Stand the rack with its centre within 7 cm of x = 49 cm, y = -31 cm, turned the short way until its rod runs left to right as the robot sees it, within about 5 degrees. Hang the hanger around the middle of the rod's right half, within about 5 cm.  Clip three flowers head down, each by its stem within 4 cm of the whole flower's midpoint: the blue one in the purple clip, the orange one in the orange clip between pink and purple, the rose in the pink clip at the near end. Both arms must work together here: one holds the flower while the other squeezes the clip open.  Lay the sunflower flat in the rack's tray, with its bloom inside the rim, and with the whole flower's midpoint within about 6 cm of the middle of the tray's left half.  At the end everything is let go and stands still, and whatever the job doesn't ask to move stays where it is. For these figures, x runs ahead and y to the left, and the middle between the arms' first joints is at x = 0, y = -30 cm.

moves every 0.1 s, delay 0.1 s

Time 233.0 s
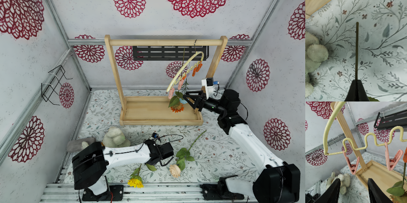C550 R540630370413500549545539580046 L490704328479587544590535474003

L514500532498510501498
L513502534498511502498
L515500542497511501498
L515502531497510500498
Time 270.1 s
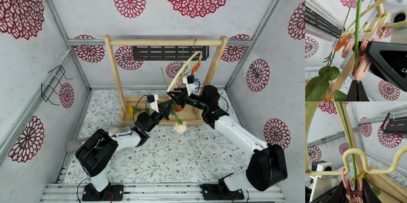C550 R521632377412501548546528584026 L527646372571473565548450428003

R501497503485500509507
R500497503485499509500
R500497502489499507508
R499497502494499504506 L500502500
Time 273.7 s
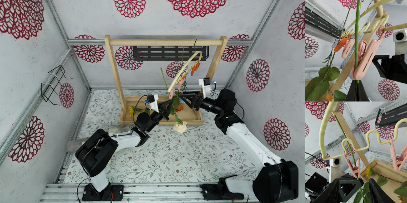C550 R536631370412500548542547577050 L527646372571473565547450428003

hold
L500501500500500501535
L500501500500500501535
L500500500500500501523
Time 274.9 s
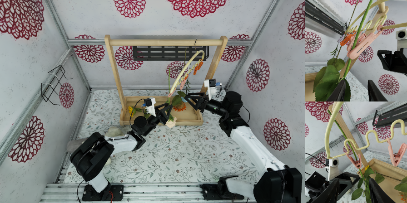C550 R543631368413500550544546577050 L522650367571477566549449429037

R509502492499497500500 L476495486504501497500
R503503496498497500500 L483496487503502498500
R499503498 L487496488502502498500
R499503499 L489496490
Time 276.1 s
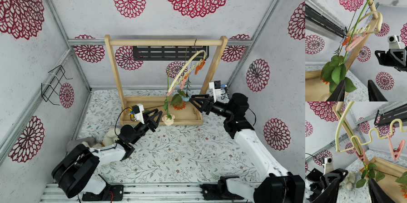C550 R546630364412500547542547578050 L510649358571474565548450428037

L498500501
L498499501
L498499501
hold
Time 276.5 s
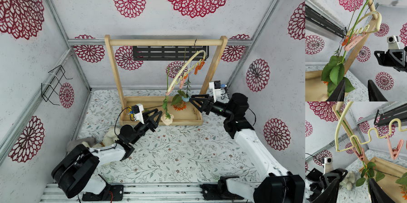C550 R546631365412500547542547578050 L510649358571473565548450428037

hold
hold
L500502500
L500503501
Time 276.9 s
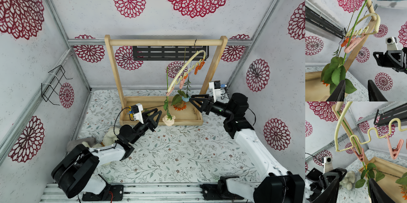C550 R546631365412500547542547578050 L509648358571472564547450427037

L500503501
L501502501
L501502501
L501502501
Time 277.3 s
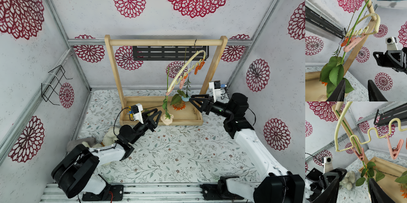C550 R546631365412500547542547578050 L509649358571472564547450427037

L501502501
L501502501
L501502501
hold
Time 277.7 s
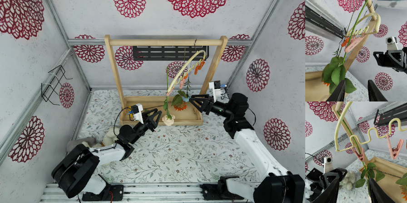C550 R546631365412500547542547578050 L509649358571472564547450427037

hold
hold
hold
hold
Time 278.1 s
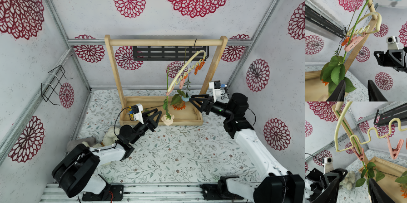C550 R546631365412500547542547578050 L509649358571473565547450427037

hold
hold
hold
hold
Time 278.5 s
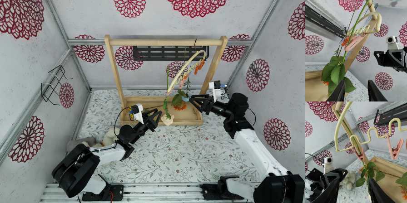C550 R546631365412500547542547578050 L509649358571473565547450427037

hold
hold
hold
hold
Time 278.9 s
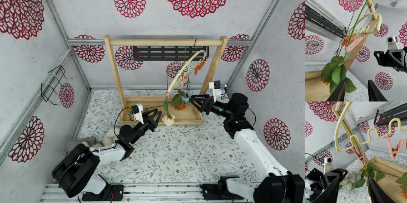C550 R546631365412500547542547578050 L509649358571473565547450427037

hold
hold
hold
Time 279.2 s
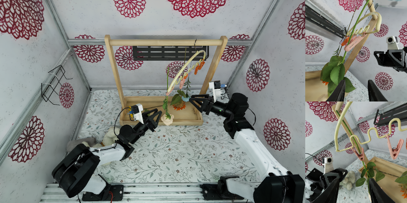C550 R546631365412500547542547578050 L509649358571473565547450427037

hold
hold
hold
hold
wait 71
done
